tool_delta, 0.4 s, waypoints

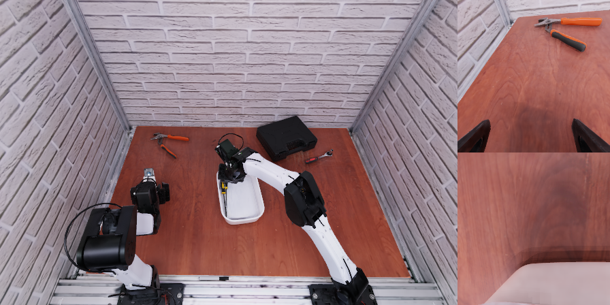R -2 865 552, -23 93 28, 97 23 1, 14. L -305 831 490, -30 47 83, 95 19 24, 85. Camera 886, 1 78 63, 100 -1 0

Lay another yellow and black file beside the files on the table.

R501498410500500500486 L500500500500500500500
